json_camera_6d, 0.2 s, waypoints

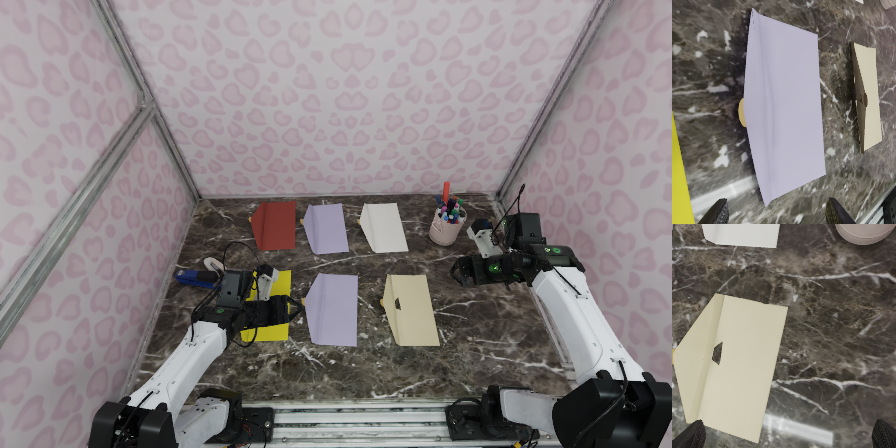R 334 118 802, -24 21 95, 96 -7 26, 90. L -118 223 832, 62 14 77, 77 -30 -56, 56. Camera 890, 0 -63 -77
{"right": {"position": [0.334, 0.118, 0.802], "rotation": [-0.120, -0.975, 0.189, 0.964, -0.068, 0.259], "gripper": 0.090}, "left": {"position": [-0.118, 0.223, 0.832], "rotation": [-0.157, -0.943, 0.294, 0.770, -0.304, -0.561], "gripper": 0.056}}

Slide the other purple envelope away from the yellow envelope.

{"right": {"position": [0.334, 0.118, 0.802], "rotation": [-0.120, -0.975, 0.190, 0.964, -0.068, 0.259], "gripper": 0.091}, "left": {"position": [-0.139, 0.209, 0.818], "rotation": [-0.047, -0.986, 0.158, 0.865, -0.119, -0.488], "gripper": 0.090}}
